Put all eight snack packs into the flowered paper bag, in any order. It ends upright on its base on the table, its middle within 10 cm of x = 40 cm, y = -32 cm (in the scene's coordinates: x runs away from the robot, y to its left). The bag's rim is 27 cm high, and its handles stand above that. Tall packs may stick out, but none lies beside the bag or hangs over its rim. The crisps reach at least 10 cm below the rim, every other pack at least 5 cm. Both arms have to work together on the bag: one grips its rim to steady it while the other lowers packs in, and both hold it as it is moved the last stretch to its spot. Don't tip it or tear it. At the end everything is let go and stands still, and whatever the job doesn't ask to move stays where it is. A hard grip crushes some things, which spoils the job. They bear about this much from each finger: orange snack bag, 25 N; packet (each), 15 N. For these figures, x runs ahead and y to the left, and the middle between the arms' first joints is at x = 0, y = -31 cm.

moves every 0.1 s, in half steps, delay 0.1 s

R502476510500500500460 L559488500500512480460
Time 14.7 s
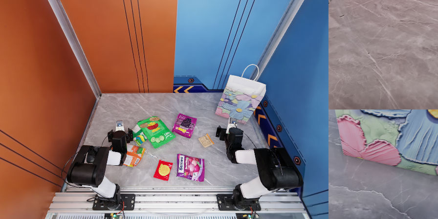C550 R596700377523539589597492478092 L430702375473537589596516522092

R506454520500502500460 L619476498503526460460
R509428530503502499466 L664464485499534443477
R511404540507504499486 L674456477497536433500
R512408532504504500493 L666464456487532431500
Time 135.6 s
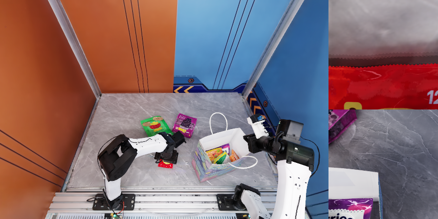C550 R591654334481572566596500528002 L502717333501600508597501477075

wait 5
L500474500500500500495
L500448500500500500495
L507412505503502497495
L517382512509502491508
L528352521518506484500
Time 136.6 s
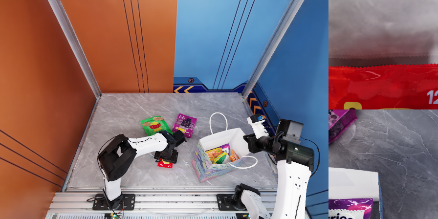C550 R591654334481572566596500528002 L503711333500600507597501477074

L532336523526510481500
L533326524533516480500
L535322524538520478500
L536316518542522475500
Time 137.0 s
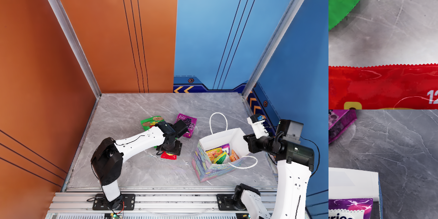C550 R591654334481572566596500528002 L509689337512598519596494472074

L535310515545524472500
L534308506548526471500
L538304499549530469500
L550310487547536468500
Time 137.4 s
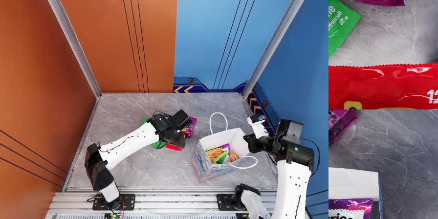C550 R591654334481572566596500528002 L515664338528590534590487459074

L560316478547540468500
L576332466544548469500
L590348459542554470500
L612382454539560476500
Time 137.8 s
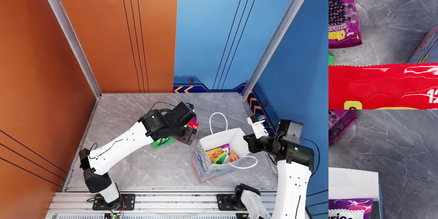C550 R591654334481572566596500528002 L526640333550576542576485437074

L632414449535564480500
L642452447531564485500
L645466448530562487500
L632480458525554487500
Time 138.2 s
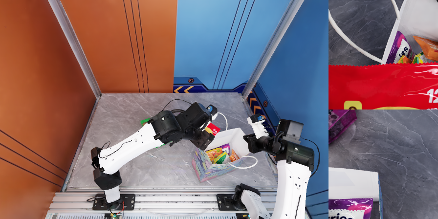C550 R591654334481572566596500528002 L545637325561573532553492416074

L623486465524546486500
L603500480518534488500
L590506490514526489500
L576510501511516490500
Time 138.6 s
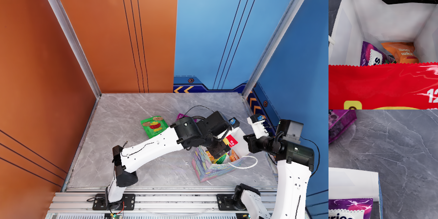C550 R591654334481572566596500528002 L561647321562575523537498407074

L567512508507510488500
L556508507505508489500
L552506506505506489500
L544504504505506489500
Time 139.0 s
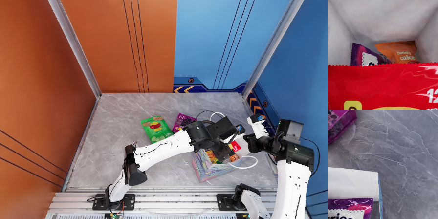C550 R591654334481572566596500528002 L566657322558579521534500406074

L540500503504506491500
L533486499505506489500
L529484498505504489500
L523482497504504491500
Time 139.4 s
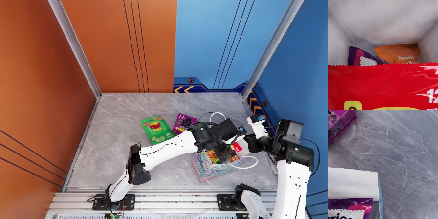C550 R591654334481573566596500528002 L568660323558579521534500406074

L521482496504504491500
L521482496504504491500
L519482496504504491500
L518482495504504491500
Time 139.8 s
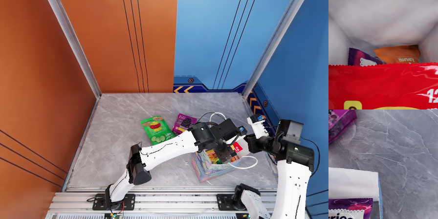C550 R591654334481573566596500528002 L569660323558578521534500406074

L516482494502504490500
L513484495501504492500
L509486495501502494500
L503490497
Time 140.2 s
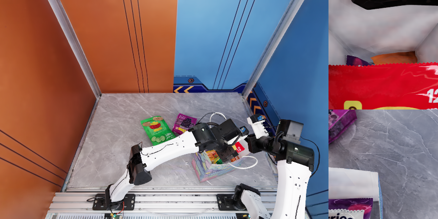C550 R591654334481573566596500528002 L571658323561576521533500405074

L501492498
L500494500
L497496501
L497496501
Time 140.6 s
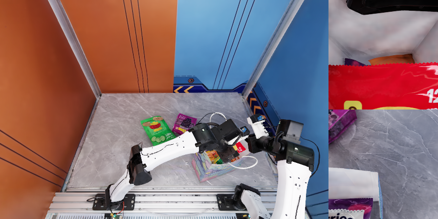C550 R591654334481573566596500528002 L572658322562576521532500405074

L497496501
L497496501
L497496503
L497496503
L497496501
L497496501
L497498501
L497496501500500500514
L497498501500500500511
L496500498499500502506
L497502492
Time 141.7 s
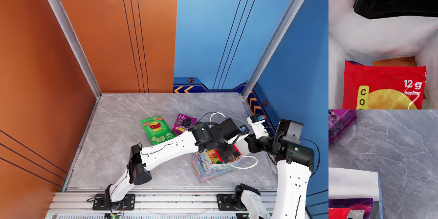C550 R591654334481573566596500528002 L572658323562575521533500406086

L496502494
L496502494
L496500494
L498502495
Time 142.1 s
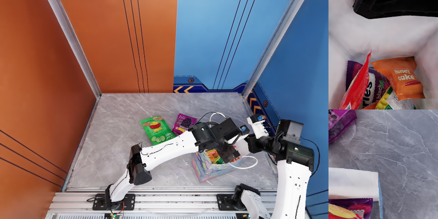C550 R591654334481573566596500528002 L571657323562575521533500405086

L488470493502502495500
L481440494505500489500
L461410494507502484500
L446380498512502479500
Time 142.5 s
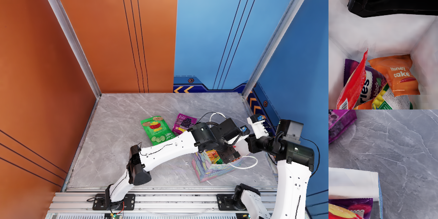C550 R591654334481573566596500528002 L570654321563575520531499405086

L422368518521506477500
L404376534530510481500
L389410567542516490500
L389434597550518496500
